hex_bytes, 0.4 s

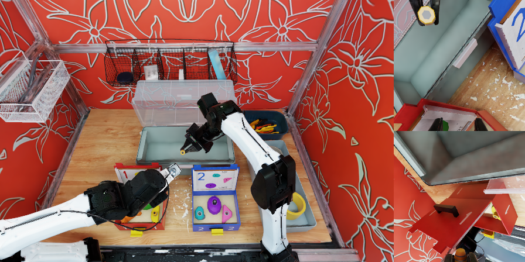R -49 650 460, -67 73 -9, 67 55 -50, 9. L -119 658 345, 29 63 72, 61 45 -65, 29. Camera 877, -1 76 64, 100 1 0

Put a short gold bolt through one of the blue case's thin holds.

8148017EE7FF7FC805FFF91D8068988FE8927C8B1F
